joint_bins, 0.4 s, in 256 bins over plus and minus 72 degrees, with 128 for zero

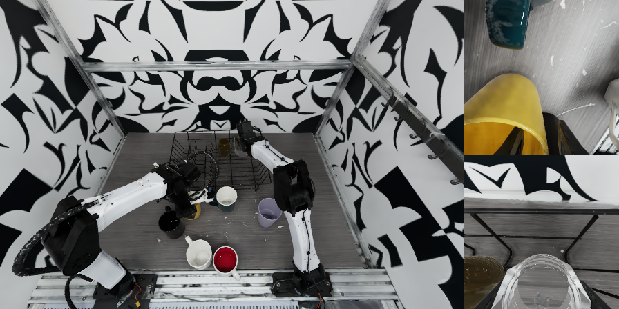R joints 21 133 110 -23 11 11, 589 -121 95, 70 6 -71, 9 -100 0, 73. L joints -37 97 71 -61 9 33, 232 100 81, -7 -15 -99, -93 -34 12, 34. Camera -52 -56 802, 62 -1 -78, -1 -100 1

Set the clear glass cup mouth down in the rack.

128 128 128 128 128 128 233 128 128 128 128 128 128 0
